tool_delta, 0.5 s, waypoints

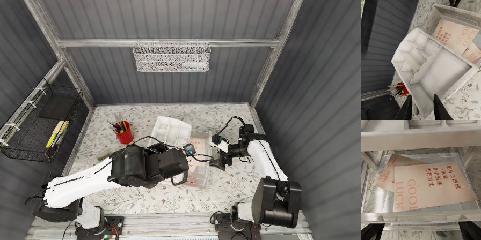R 138 711 373, -81 56 15, 21 5 98, 96. L -55 540 297, 15 64 75, 37 67 -65, 30. Camera 886, -1 77 63, 100 1 0

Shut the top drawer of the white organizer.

R533504542496499501501 L437457501511488477501
